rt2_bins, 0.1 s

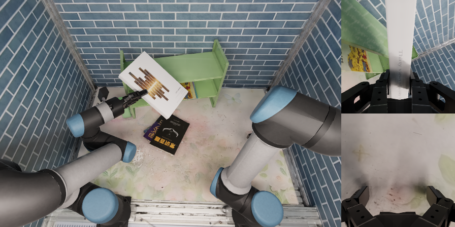R 299 -382 16, 4 -17 -98, -98 -19 0, 85. L 407 169 361, 65 -74 -16, -27 -42 87, 24. Camera -113 29 1000, 55 3 -83, 2 -100 -2

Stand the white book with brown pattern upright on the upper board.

0 128 128 128 128 128 128 0 138 133 136 131 128 142 255
